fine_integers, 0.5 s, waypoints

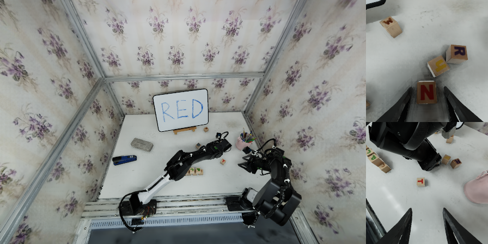R 206 -324 120, 49 51 -70, 71 -70 -1, 51. L 374 -207 23, 67 -20 -72, -29 -96 0, 52. Camera -141 53 910, 66 -2 -76, -4 -100 0
20600,-32376,11951,-24427,-10238,-10146,5121,37428,-20721,2306,27832,-4082,11294,5160

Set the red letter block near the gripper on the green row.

20598,-32374,11951,-24423,-10229,-10135,5198,37347,-20535,1713,27936,-4133,11243,5220
